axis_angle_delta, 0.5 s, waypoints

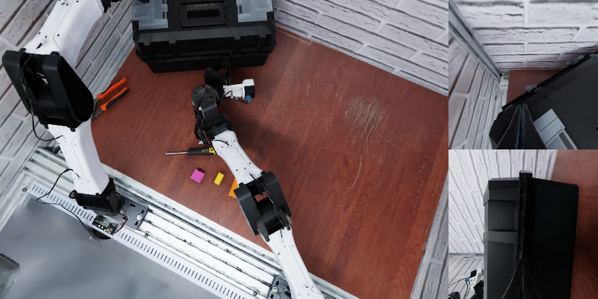R 519 189 100, 99 13 -3, -3 -4 -100, 0. L 601 465 194, 79 0 -61, 0 -100 -1, 0. Camera 143 3 754, 20 10 -97, 44 -90 -1

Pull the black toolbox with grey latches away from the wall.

right position: 0.3 -0.2 0.7; rotation: 0.73 -0.48 -0.48 1.0; gripper: 0.0
left position: -0.8 -0.4 -2.2; rotation: -0.24 0.96 0.13 3.7
